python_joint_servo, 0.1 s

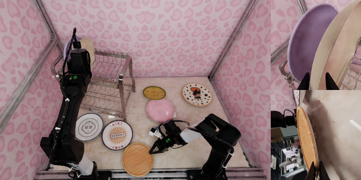R joints 36 104 29 13 -63 32, 128 -19 27, -38 84 -39, 14 -37 -92, 6. L joints -3 92 104 -31 -32 6, 467 374 424, 81 51 -29, 44 -86 -27, 30. Camera -116 64 895, 64 0 -77, -1 -100 -1
right.servo_j([0.634, 1.813, 0.504, 0.228, -1.104, 0.550])
right.gripper.move(0.006)
left.servo_j([-0.044, 1.604, 1.813, -0.545, -0.565, 0.100])
left.gripper.move(0.030)

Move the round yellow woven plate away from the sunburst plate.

right.gripper.move(0.000)
left.servo_j([-0.045, 1.599, 1.828, -0.536, -0.564, 0.090])
left.gripper.move(0.032)
